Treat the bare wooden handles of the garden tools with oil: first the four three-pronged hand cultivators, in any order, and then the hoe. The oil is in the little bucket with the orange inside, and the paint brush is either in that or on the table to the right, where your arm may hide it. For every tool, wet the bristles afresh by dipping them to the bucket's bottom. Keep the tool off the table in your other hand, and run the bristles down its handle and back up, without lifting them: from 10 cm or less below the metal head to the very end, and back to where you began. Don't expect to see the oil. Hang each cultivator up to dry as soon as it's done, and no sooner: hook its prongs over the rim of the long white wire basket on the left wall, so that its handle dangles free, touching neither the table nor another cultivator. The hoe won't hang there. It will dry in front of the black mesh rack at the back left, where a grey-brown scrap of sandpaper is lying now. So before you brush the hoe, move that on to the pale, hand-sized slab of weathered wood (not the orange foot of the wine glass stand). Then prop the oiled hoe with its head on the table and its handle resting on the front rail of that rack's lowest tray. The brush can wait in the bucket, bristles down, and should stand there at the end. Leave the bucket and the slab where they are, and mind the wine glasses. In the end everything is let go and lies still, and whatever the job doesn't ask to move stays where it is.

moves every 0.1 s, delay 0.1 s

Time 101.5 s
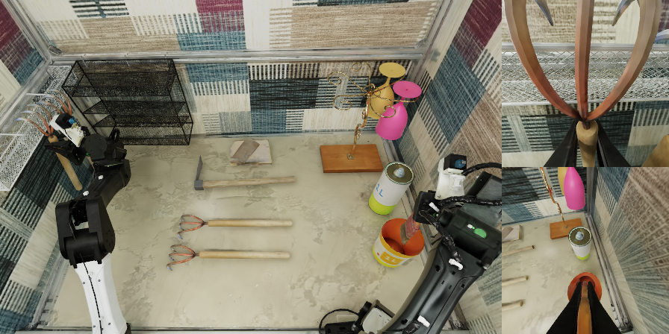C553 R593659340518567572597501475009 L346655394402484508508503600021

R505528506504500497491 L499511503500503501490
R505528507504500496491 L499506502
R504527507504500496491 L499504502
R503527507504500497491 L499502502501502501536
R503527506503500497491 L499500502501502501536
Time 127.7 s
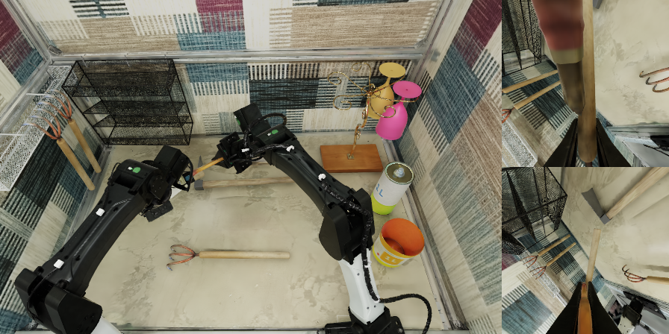C553 R465670382428567521546567442010 L417666352450578537543560432021

R550464549524519497491 L472499488480508512490
R535448551526518503491 L492514481477510506490
R523441549525517507491 L505524477475510501490
R519443547523517508491 L510527477476509499490
R518446546522517509491 L510526477477508498490
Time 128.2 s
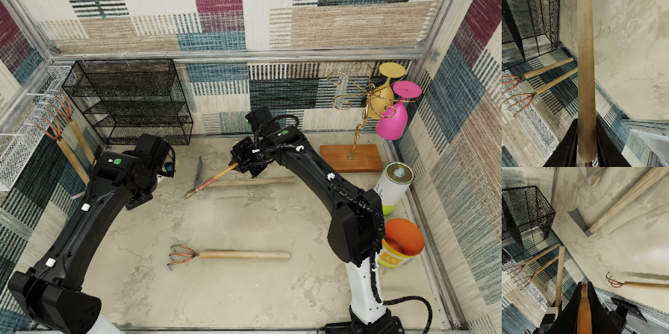C553 R474674382435573523551564443009 L407659355440571539536566434021

R518446546522517509491 L510526477477508498490
R528442548525517507491 L497520480476508501490
R524450544523515506491 L496517480478507501490
R526458539524512504491 L485509485479507504490
R527466535524510501491 L476501490480506506490
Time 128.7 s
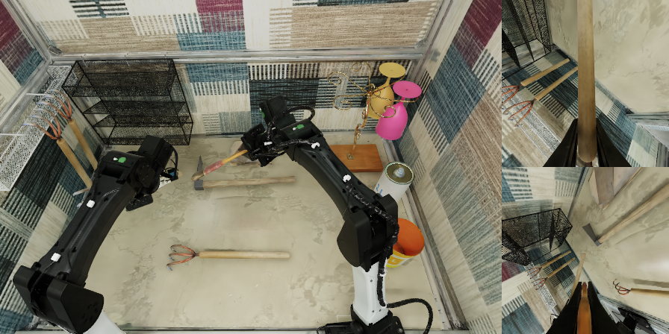C553 R484662389438567541543572446009 L407662354439572534527559424021

R532467535525510499491 L468496493480506508490
R526468534524509500491 L474496492483505507490
R528463532525508499491 L477496493483505508490
R531462529526507497491 L479496497482506510490
R535461528527507496491 L476495500481506511490
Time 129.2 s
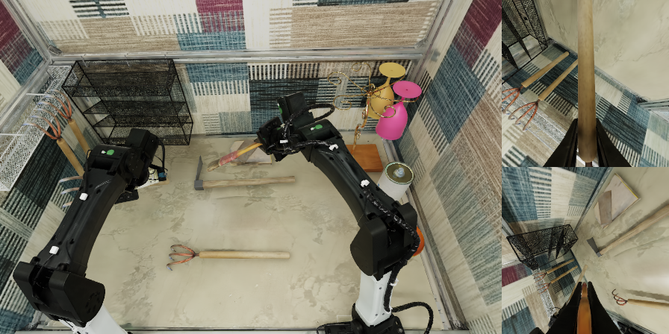C553 R495658392444565552544576453009 L397659358433568529517553417021

R540461521526506494491 L475496501480505513490
R540463514524504491491 L475496500479505513490
R539464508523503490491 L477495501479504513490
R539469501520502488491 L476496500479504513490
R540475497517501486491 L475495500479504513490
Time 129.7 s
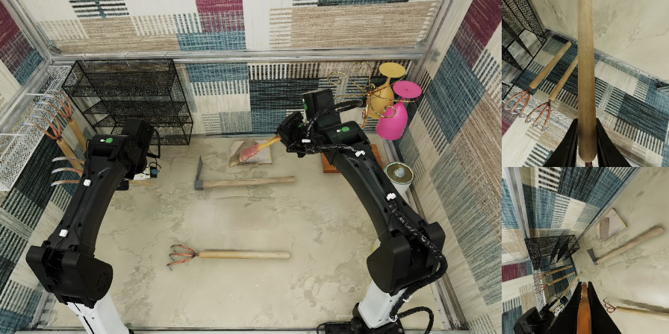C553 R510650390451561562551578464009 L390657365424560525506544411021

R540478496515501485491 L475495499478503513490
R530483502513501488491 L481496497482503509490
R530486501512501488491 L479497497481502509490
R532486500512501487491 L475497497480501509490
R538485497512501485491 L469496501479501511490
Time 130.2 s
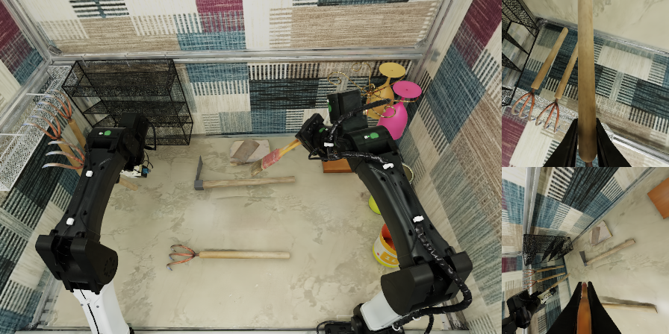C553 R523645380458564565564571471009 L382654370416550520497532405021

R531483502513501488491 L474498498481500508490
R531482501513501487491 L474499497480500508490
R533484500512500486491 L474496500480501508490
R539485498512501484491 L470496501479501509490
R532485502511501487491 L475498498481500507490
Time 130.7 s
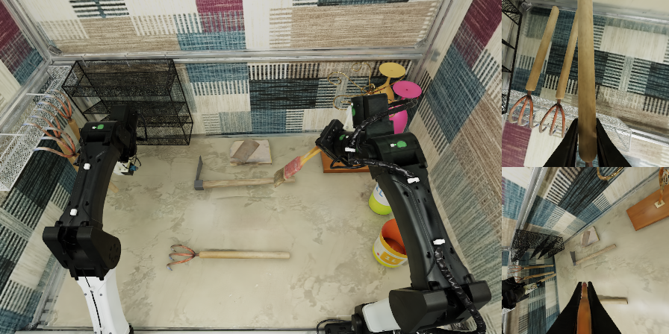C553 R534641373465566567574563476009 L372652375411543514494520402021

R531484501512500487491 L479499497483500506490
R533484500512500486491 L484499497484501505490
R539482498512500485491 L485499498485501505490
R530483502511500487491 L487500497487500503490
R529485501511499487491 L490502495489500502490
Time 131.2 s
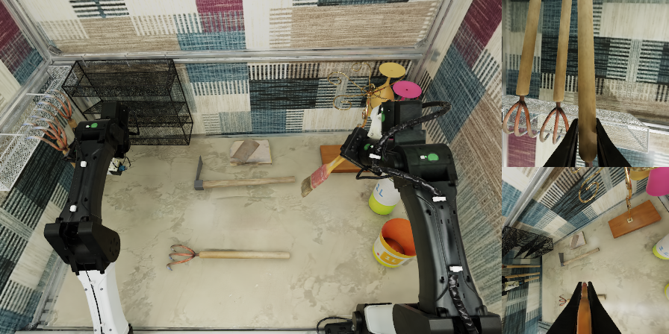C553 R549638364476567570583551479009 L365651378407535510493509401021

R532485500511499486491 L494503493490500500490
R540485497511500484491 L496504491490500499490
R530486502510500487491 L497505490491500499490
R528491501508499486491 L497505490491500499490
R532496501507500485491 L497505491491500499490
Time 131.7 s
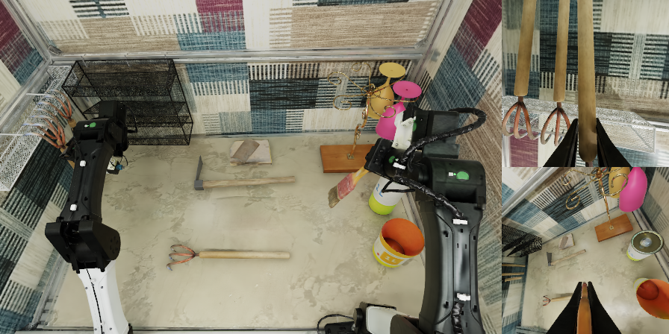C553 R559636355484568572590540482009 L364651379406534510492507401021

R541499498507502483491 L498504491493500499490
R532497502507502486491 L500503493495500499490
R532497501506501485491 L501502495497500499490
R536497501506501484491 L501498497
R545501498505503483491 L501497498
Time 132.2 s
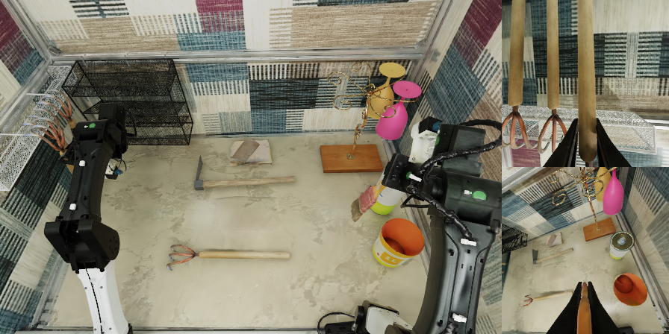C553 R569638348495569572594528479009 L363652377407535507493500400021

R535499502505501485491 L501497500
R531497503506500485491 L501497500
R530496505506499486491 L501497500
R534497505505501486491 L501497501
R531495507505500487491 L501497501
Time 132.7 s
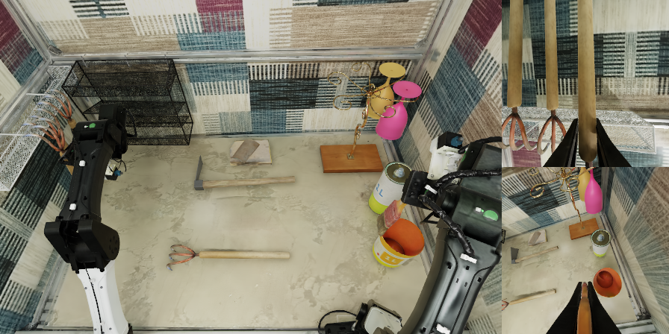C553 R581641339508570571596514475009 L363652376407535506493499400021

R527495509505499488491 L501497500
R524495510505500490491 L501498500
R523494511505500491491
R522494512505500491491
R523494512505501492491
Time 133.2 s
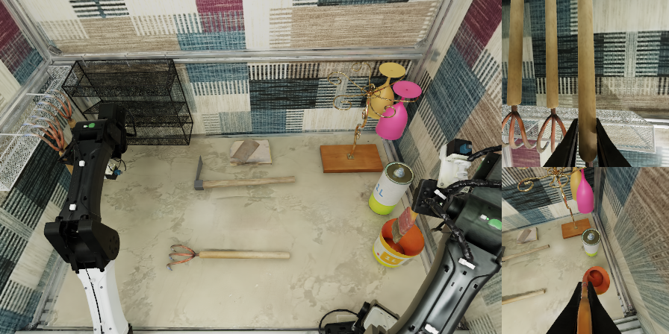C553 R585642336512569571597507476009 L363652376407535507493500400021

R523494512505501492491
R523493512505501492491
R521492513505501492491
R519492514505501493491
R518492515505501494491
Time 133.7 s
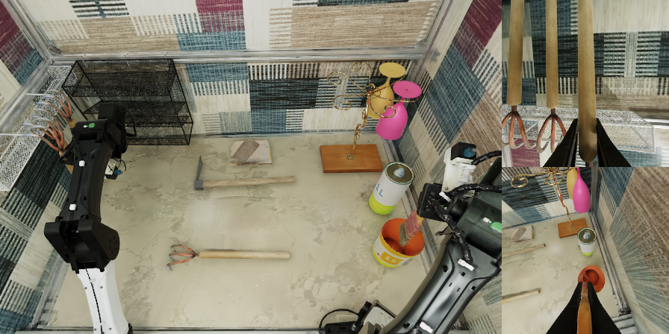C553 R587642335514569571597504476009 L363652377407535507493500400021

R518492515505501494491
R518492515505501495491
R517493515505501495491
R516493516505501495491
R514492515505501495491
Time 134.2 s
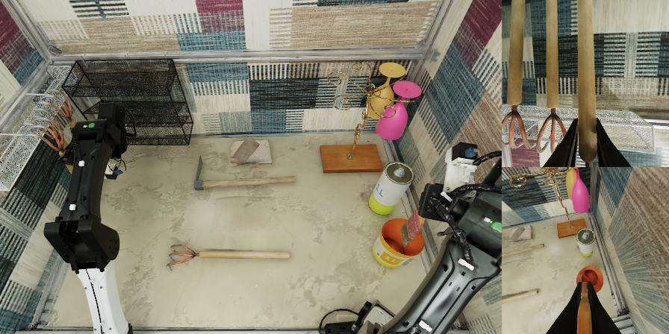C553 R589643336515569571597504476009 L363652376407535507493500400021

R512491512505501495491
R508491508505501496491
R505493504503501497491
R503496502
R501499500
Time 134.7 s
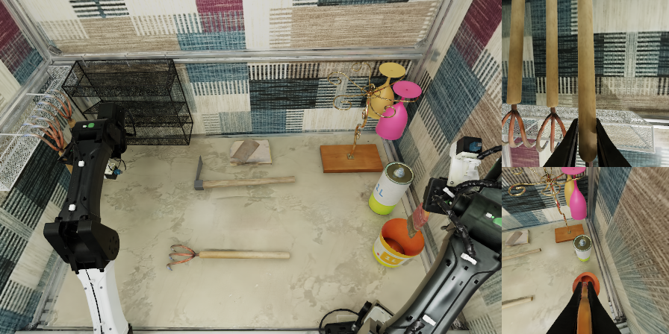C553 R591641339518565574597501476009 L363652376407535507493500400021

hold
hold
hold
hold
hold
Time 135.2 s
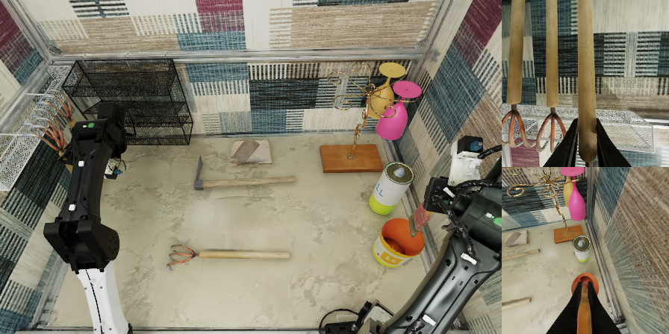C553 R592641339519565573597500475009 L363652376407535507493500400021

hold
R501503501501500500491 L493501499500499499490
R503505503502500499491 L487501497500498499490
R504513506 L473502494501496497490
R505518509503500497491 L461503491502494496490
R504524509504500497491 L463508491501494496490
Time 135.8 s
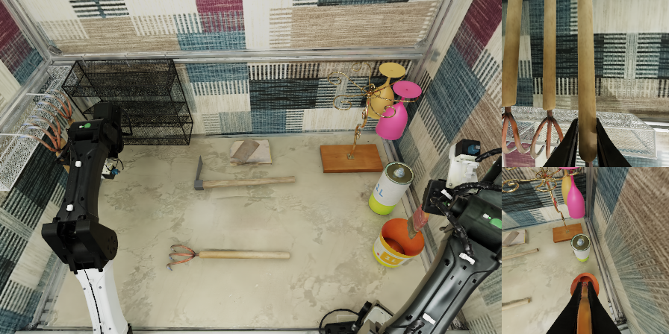C553 R593646339519566573597501475009 L358652375407537504496502400021

R504527508504500497491 L471512495501495497490
R503527506504500497491 L488518502500498497490
R503526506504499497491 L497524506498500497490
R502527505504499496491 L501523507497501498490
R502527505504499496491 L501520506
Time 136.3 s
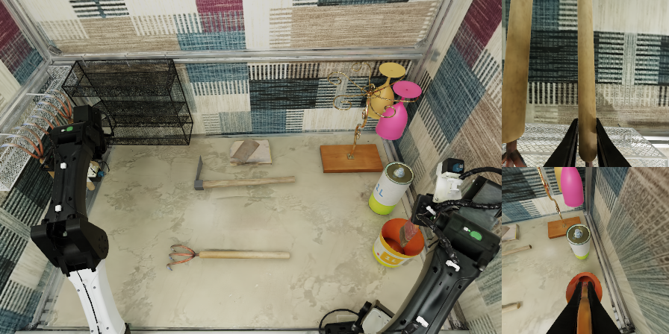C553 R593660340519567572597501474009 L350656373408540499502502400021

R502528505504499496491 L501512505
R503527506505499496491 L501507504
R502528506504499497491 L501505502500500499535
R502527505504499497491 L501505502500500499535
R501523505503499498491 L501505502500500499528
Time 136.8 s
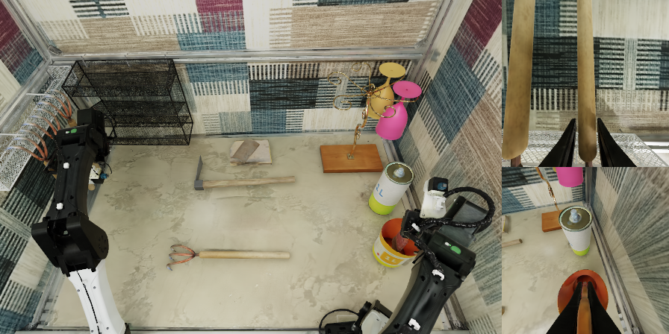C553 R593678339519567572597501474009 L350659374408540499502502400054

R501519504503499498491 L501505502
R501514504503499498491 L506505502
R501512504503499497491 L511505502499501499500
R500510504503499498491 L525506502498503499500
R500509503502499498491 L537509502497504498500
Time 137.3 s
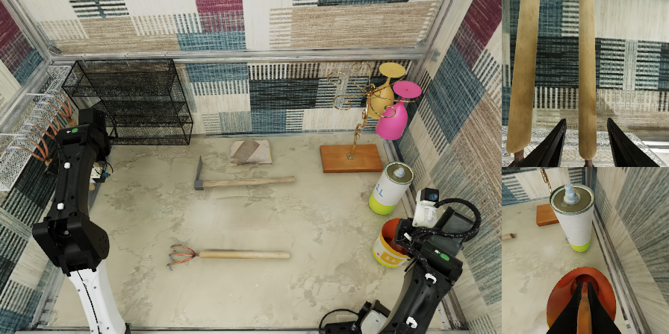C553 R593687340519566573597501474009 L352658375408540500501504400055

R499507502 L534508499497503498500
R498508500 L534514492497502494489
R497510498 L532519485497501490489
R497510498 L526520483497500489493
R497510497497500502491 L528526479496500484500
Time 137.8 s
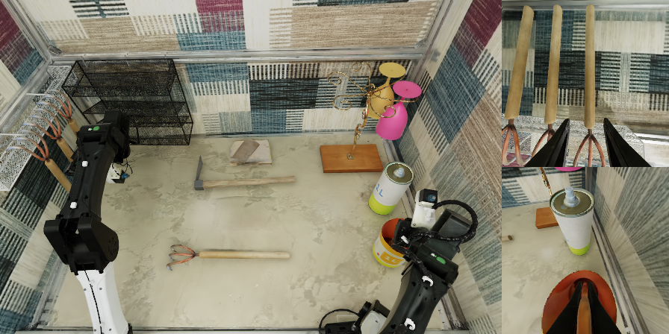C553 R594687341520563575597499475009 L366660374410544505497505400045

R497510497497500502491 L532532479496500480500
R497510497497500502491 L529533480496501480500
R496510497497500502491 L531536479496501478500
R496510496496499503491 L534537478496501476500
R496510496496499503491 L531534482497500478500
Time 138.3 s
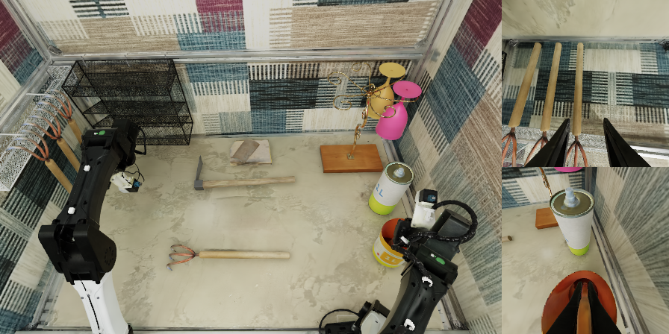C553 R594687341521563575597499474009 L376667366422562505497505400044

R496507496496499503491 L535535483497500477500
R496505496496499503491 L537537482497501476500
R496503496496499503491 L534535483496501478500
R496500496497500503491 L538533483497501478500
R496497496497500503491 L541532485498500477500
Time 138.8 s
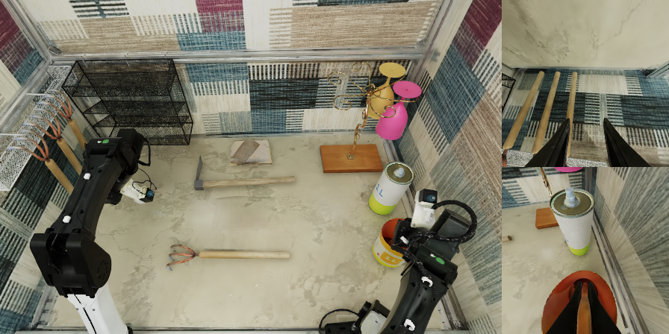C553 R594687341521563575597499474009 L387675359438578506497505400044

R496495496497499502491 L539531485497500478500
R497495497497499502491 L541531484496500477500
R497493497497499502491 L543532483496500476500
R498492498 L541530483495500478500
R498492498 L544530483496500477500
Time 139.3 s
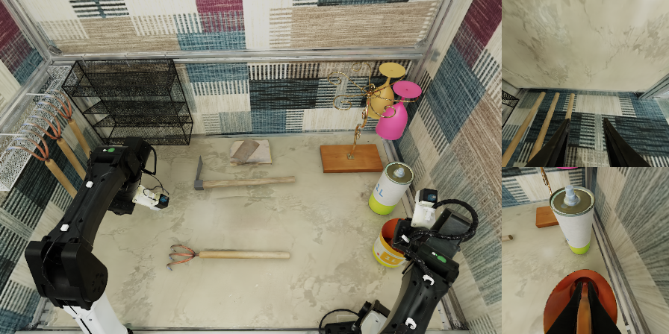C553 R593687340519565573597500474009 L400682353458590506498505400044

R499491499 L546530483496500476500
R499491499 L542529483496500477500
R499491500 L544528483496500477500
R499491500 L546528483496500476500
R499491500 L544526483496500477500
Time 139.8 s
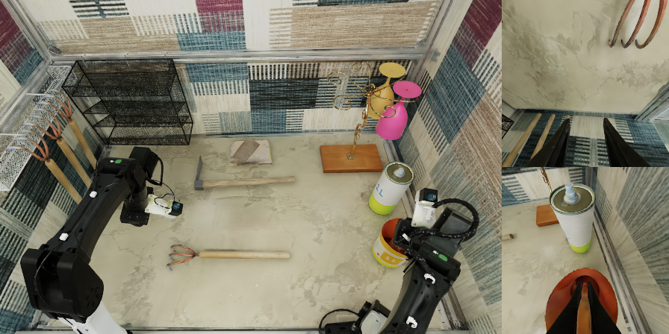C553 R593687340518567572597501474009 L412689347478597505499505400044

R500491501 L546526482496500476500
R501491502502500498491 L548525482496500475500
R502492503503500497491 L545524483496501476500
R502492504503500497491 L548523483496501475500
R502493503503500497491 L549523483496501474500
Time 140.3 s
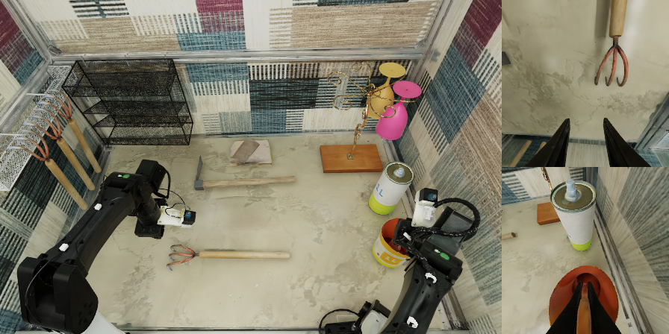C553 R592687339517568571597502474009 L425696341501600505500505400044

R502493503503500497491 L547521484496501476500
R503493503503500498491 L545520484496501477500
R503495503503500498491 L541517486496500478500
R502497502 L537516487496500480500
R501499501 L533513488496500482500
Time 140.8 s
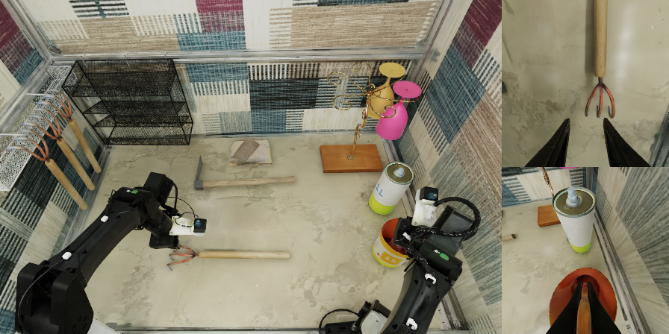C553 R593685340519566573597500475009 L437702336521598504501504400044

L529511490496501484500
L526510490496501486500
R499502499 L523509490495501487500
R499503499 L521509489495502488500
R499503499 L520509489495502489500
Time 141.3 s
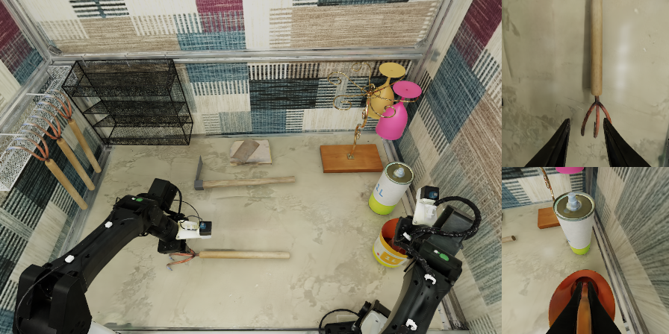C553 R593684340519565574597500475009 L442704335531595505502504400044

R499503499 L519509488495502489500
R499503500 L518508488495502490500
R499503500 L515507489495501491500
R499503500 L514506490495502492500
R499503499 L512506491495502492500
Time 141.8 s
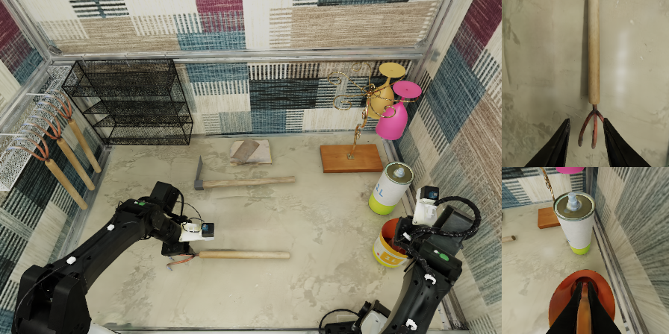C553 R593684340519565574597500475009 L445705334535593505502504400044

R499503499 L511506490495502493500
R499502500 L510506490494502494500
L509506490494502494500
L508505491495502495500
L506506492495501496500
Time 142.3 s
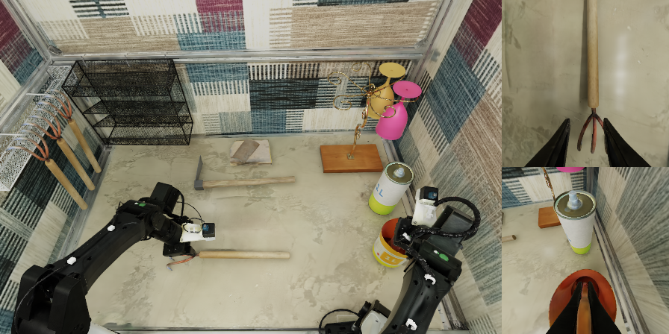C553 R593685340519565573597500475009 L447705333539592503502503400044

L504505495496501498500
L502503498
L500503499
hold
hold
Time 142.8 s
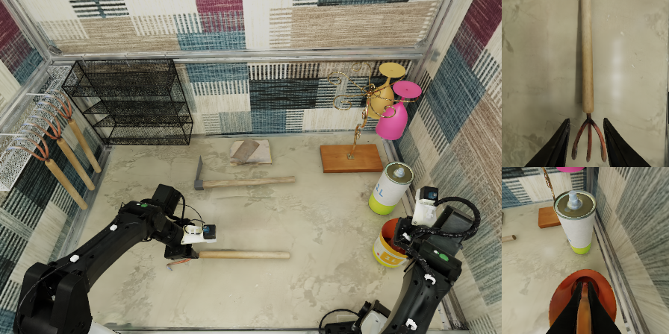C553 R593685340519565573597500475009 L448706331541591500501499400044

hold
hold
hold
hold
L500499502
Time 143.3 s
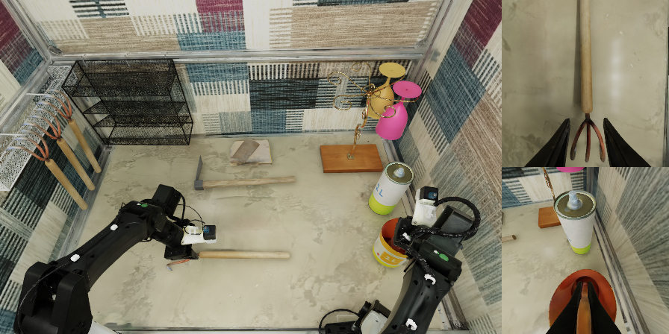C553 R593685340519565573597500475009 L448707331541591499501498400044

L500499502
R500499499 L502503502
R500497498499500501491 L503506502
R499491497498500502491 L508516502
R497485497497500502491 L512525501
R497473497497500502491 L514533499
R497465497 L514535500
R497462496 L511527503502497500500
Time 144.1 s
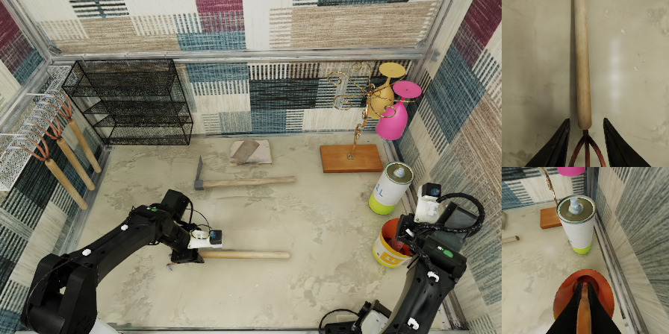C553 R593678340518566573597501475009 L452715329541591496499496400044

R497463495 L508520506504497500500
R496464494497500502491 L504511506504497500500
R496464494497500502491 L501507505503497501500
R496465494497500502491 L499506503502498501500
R496465493497500503491 L498506501
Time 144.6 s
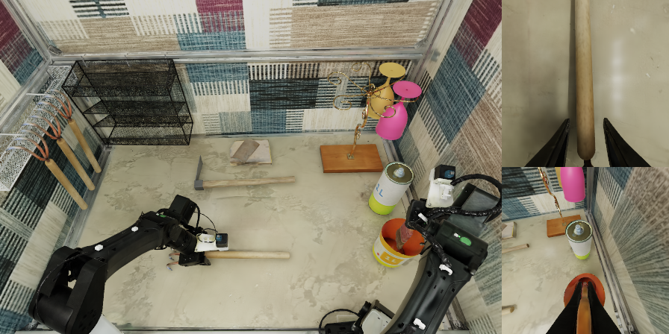C553 R593662341518565573597500475009 L455718331542591499500499400044

R496464493497500503491 L498506499
R495463493497500503491 L497506499
R486464498497499505491 L497505499500499502460
R478467503497499507491 L498503500500499501460
R466480507495499511491 L499502500500499501478
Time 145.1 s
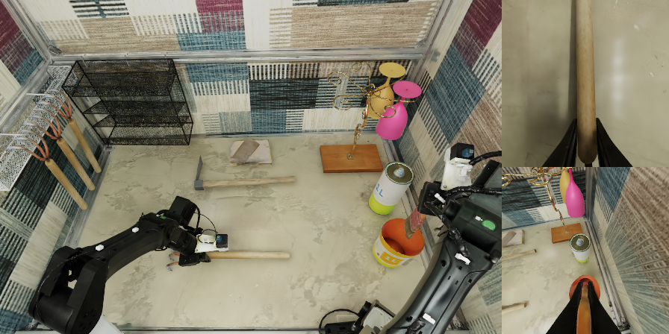C553 R591645342517565574597502476009 L455719331542591500501500400021

R460492508493500514491 L499502500500499501480
R459500507492503516491 L499502500500499501479
R461502507491505517491 L499501500500499501479
R462501508492506516491 L499501500
R463500508492506516491 L499502500
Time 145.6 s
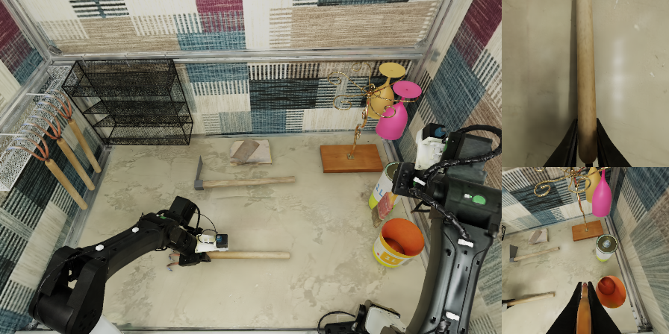C553 R573643349500571570597517482009 L455719331542591500501500400021

R475500504494507512491 L499501500
R475499505494507512491 L499497500
R471498507494506513491 L499492500
R463497511494503514491 L499487499
R472498508495504512491 L499486500
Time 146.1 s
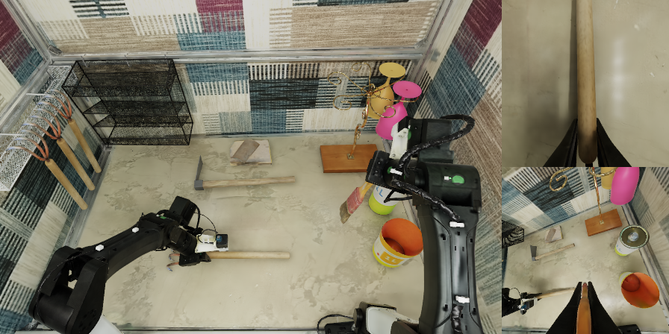C553 R558643354488575565593532480009 L455719331541591500501499400021

R473498507495504512491 L499475500
R469496508495504513491 L498464501
R461494512495502514491 L497453502502499501490
R471496510496503511491 L499456503504500499490
R471499512496504512491 L499455505505498499490
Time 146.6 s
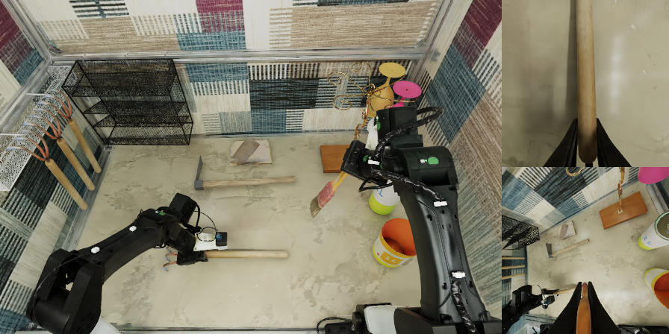C553 R545644359478577560587544476009 L453714330536593499504498400021

R468499515497505513491 L497457506506496501490
R460499520498505515491 L495456507506495502490
R470497517499504512491 L498460507506496500490
R472498519500506512491 L496462508507495502490
R471500521500507512491 L493464509508493504490
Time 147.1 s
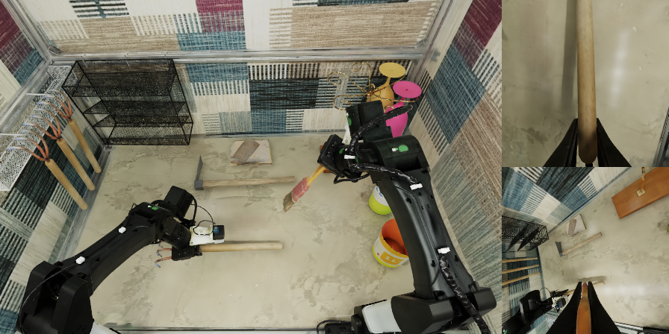C553 R534647364470577557580552471009 L450707331530595504510501401021

R463505525500508514491 L490462511509491505490
R472507521499507510491 L494465510509493503490
R473509522499508510491 L493464511510492503490
R472506524499508511491 L491463511510492504490
R466508527499509512491 L489461513510490506490
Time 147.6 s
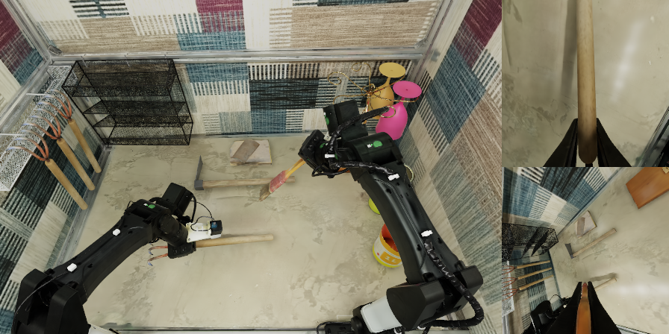C553 R521650371463573557569563464009 L445702333516598511521507402021

R474507523500507509491 L492463513510493503490
R474507523500508510491 L492463512510492504490
R472506524500509511491 L490464510510491505490
R465507527500509512491 L487461511511490507490
R473506522500507509491 L491464511511492504490
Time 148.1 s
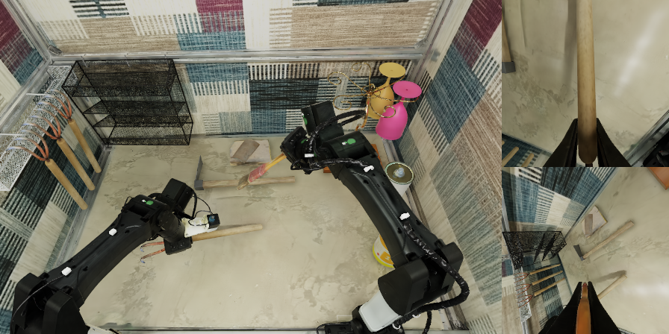C553 R509655379458570558557570457009 L441697335503598518530516406021

R472507520498506509491 L489463511511492504490
R469504518497505510491 L487462511511491505490
R461505519496503511491 L485459512512489507490
R469500515498502509491 L490464511511492505490
R468497511498499510491 L489465510510491505490
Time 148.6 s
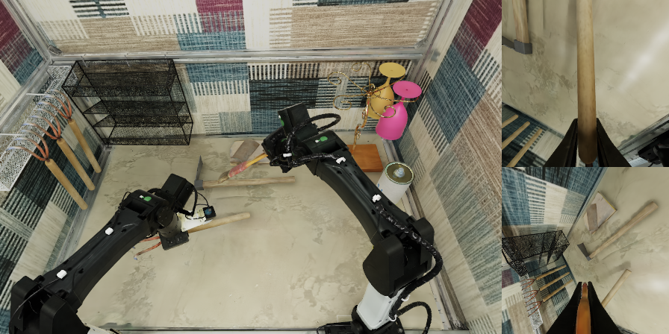C553 R497663385455571554549571449009 L437691338491596525538526411021

R464494507496497511491 L486467509509491506490
R454495507495494512491 L483464511510489508490
R462497504495495509491 L487469511509491507490
R462502501493494509491 L487471510509491508490
R461502501492494510491 L485472509509490509490
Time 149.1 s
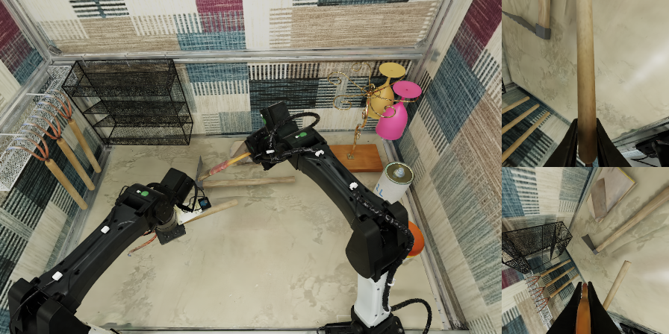C553 R486665388446569548544571446009 L433685340480594529544535417021

R455502501491492511491 L482469510509488510490
R464503498492493508491 L485470510509490508490
R463505496491492508491 L484470510509491508490
R464504495491492508491 L484472508509491508490
R463502495491492508491 L484472508508492508490
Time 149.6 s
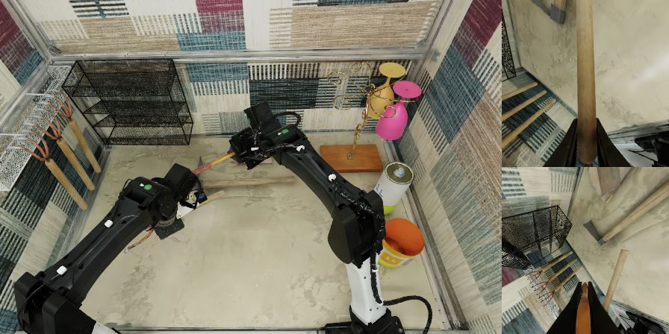C553 R470668390435567536540571442009 L429680343466589531548545425021

R467505493491493507491 L486473508508492507490
R474506489490492505491 L489476506507494505490
R481505487491492504491 L490478505507495504490
R485503486492492503491 L492480504506497504490
R488503486493493502491 L493480505506498503490
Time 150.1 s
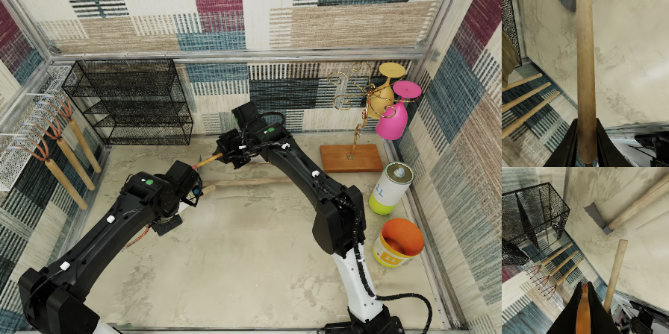C553 R461671389428565526539568439009 L426678344459586531550549429021

R488503486493493502491 L494480506506498503490
R489503488494494501491 L494480506506498502490
R493503487494494501491 L494480505506498502490
R495503486495494500491 L495481505506499502490
R497503485495494500491 L495482505506499502490
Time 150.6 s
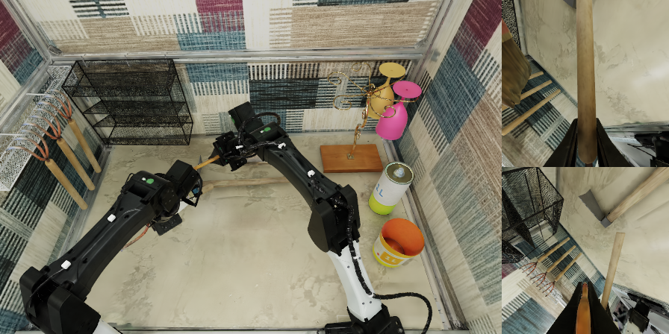C553 R459673387426564518541566437009 L426677344458585530551550430021

R497502488496495500491 L495482505506499501490
R497501490498495500491 L495482505506499501490
R497501492498496499491 L496484504505499501490
R497501493499496499491 L496488502504500501490
R497500493499496500491 L497493500
